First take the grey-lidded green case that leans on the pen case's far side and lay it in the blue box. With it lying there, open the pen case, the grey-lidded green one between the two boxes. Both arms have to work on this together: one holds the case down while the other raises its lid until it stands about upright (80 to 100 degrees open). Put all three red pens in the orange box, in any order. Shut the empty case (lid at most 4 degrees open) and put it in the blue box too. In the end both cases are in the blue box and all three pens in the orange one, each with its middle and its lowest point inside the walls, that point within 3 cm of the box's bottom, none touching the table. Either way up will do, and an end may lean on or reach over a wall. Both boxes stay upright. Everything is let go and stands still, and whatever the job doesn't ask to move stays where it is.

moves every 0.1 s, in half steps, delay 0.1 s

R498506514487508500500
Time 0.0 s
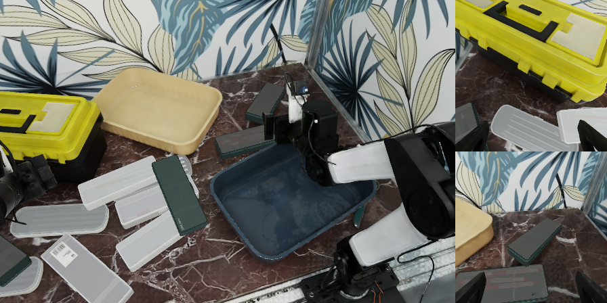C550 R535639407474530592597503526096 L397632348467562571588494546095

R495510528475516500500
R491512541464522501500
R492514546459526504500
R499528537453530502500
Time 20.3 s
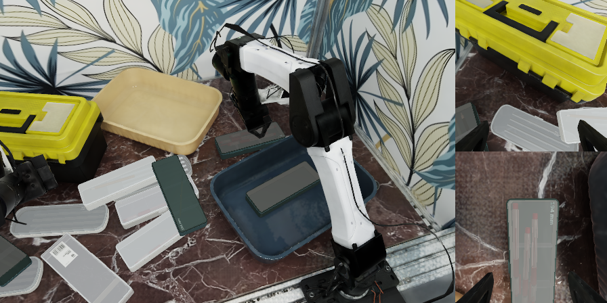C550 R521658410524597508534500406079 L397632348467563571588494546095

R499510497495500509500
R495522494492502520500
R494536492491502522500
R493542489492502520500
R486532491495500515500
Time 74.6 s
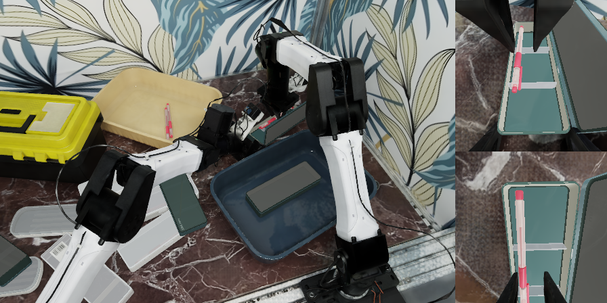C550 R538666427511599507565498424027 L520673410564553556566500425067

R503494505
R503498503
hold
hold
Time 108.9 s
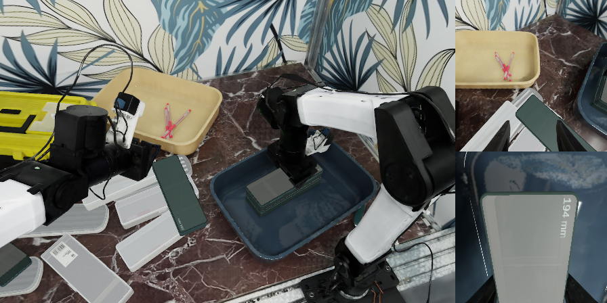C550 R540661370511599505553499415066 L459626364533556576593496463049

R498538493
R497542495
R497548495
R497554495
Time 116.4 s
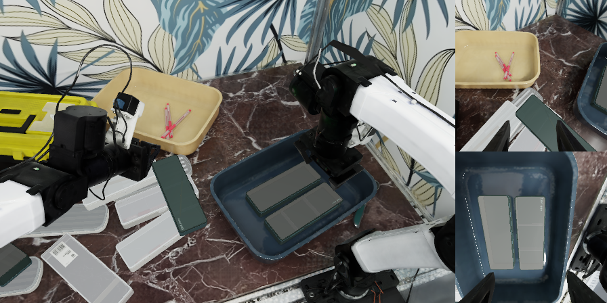C550 R550633353510599507553501416076 L459626364533556576593496463049

hold
hold
hold
hold
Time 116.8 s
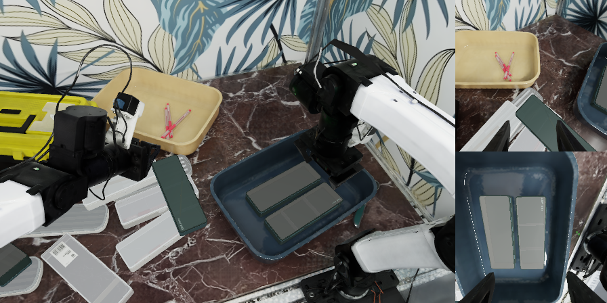C550 R550633353510599507553501415076 L459626364533556576593496463049

hold
hold
hold
hold
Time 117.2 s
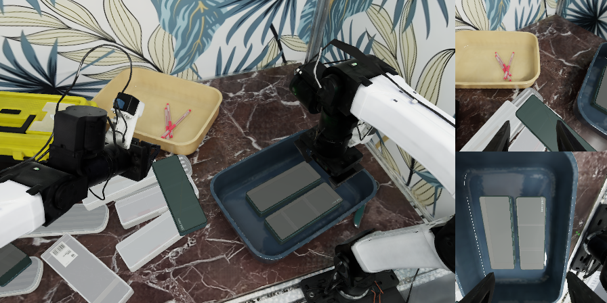C550 R550633353510599507553501415076 L459626364533556576593496463049

hold
hold
hold
hold
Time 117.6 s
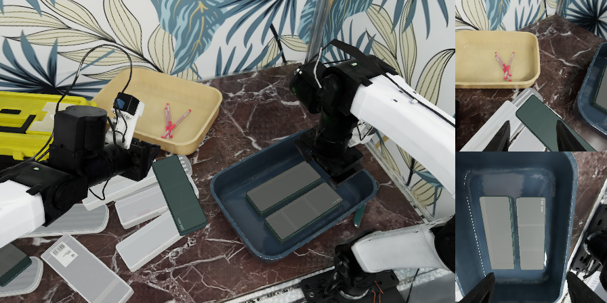C550 R550633353510599507553501415076 L459626364533556576593496463049

done
